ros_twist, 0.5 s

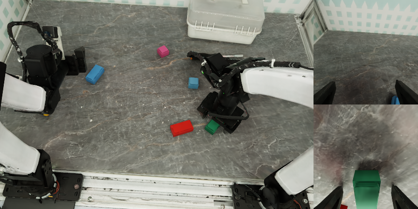R 215 -166 18, -1 1 -100, -61 -79 0, 74. L 391 308 97, 95 2 -32, 4 -100 5, 92. Camera -130 15 700, 50 0 -87, 6 -100 3

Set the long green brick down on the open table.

right_twist: {linear: {x: -0.001, y: 0.000, z: 0.001}, angular: {x: -0.01, y: 0.00, z: -0.01}}
right_gripper: {position: 0.032}
left_twist: {linear: {x: 0.000, y: 0.000, z: 0.000}, angular: {x: 0.00, y: 0.00, z: 0.00}}
left_gripper: {position: 0.092}
